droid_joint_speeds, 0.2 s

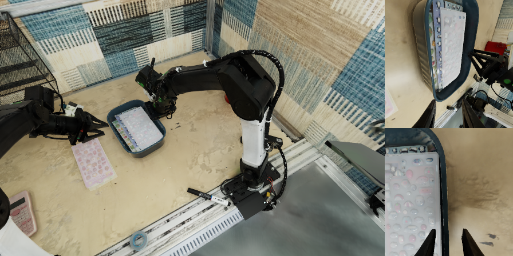R joints 27 104 73 -36 2 23, 378 -120 71, 35 15 -92, 7 -99 -13, 35. L joints -16 107 83 -47 45 -30, 360 75 139, 2 -74 -67, 9 -67 74, 32. Camera -136 7 701, 51 -28 -81, -49 -87 0

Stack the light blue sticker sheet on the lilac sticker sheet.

[0.00, 0.02, -0.07, 0.10, -0.01, 0.01, 0.63, -0.12, 0.08, 0.01, 0.19, -0.05, -0.15, 0.65]
